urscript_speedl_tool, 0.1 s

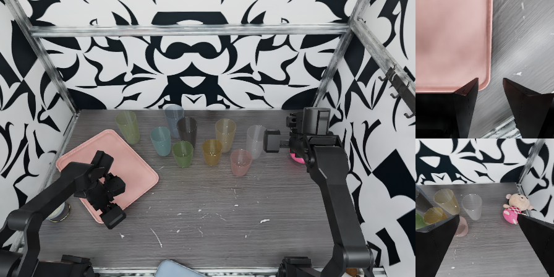R 252 597 477, 1 64 77, 100 1 -2, 86. L -332 821 333, 0 100 -2, 71 -1 -71, 37. Camera 888, 0 79 62, 100 0 0

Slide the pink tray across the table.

speedl(in_tool([0.000, 0.000, 0.000, 0.00, 0.00, 0.00]), a=5) # right
rq_move(0) # right
speedl(in_tool([0.000, 0.000, 0.000, -0.01, 0.01, -0.06]), a=5) # left
rq_move(144) # left
